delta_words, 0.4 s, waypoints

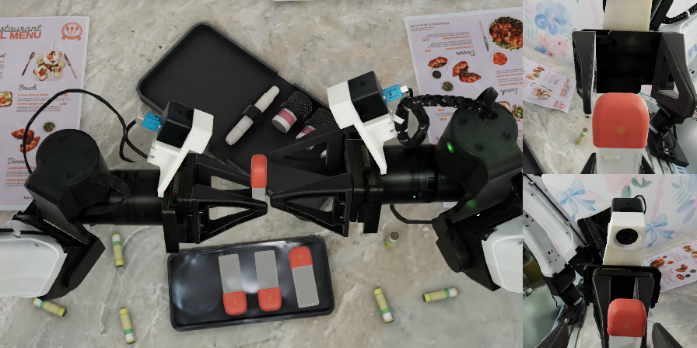R 25 629 240, -100 1 -3, -2 41 91, 58. L -5 672 232, 100 1 -1, -1 -43 -90, 25. Camera 850, 0 93 36, 100 0 0

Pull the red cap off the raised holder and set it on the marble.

R left 18 down 6 away 8 tipnear 1 cw 2 close 1 L right 0 tipaway 0 close 25
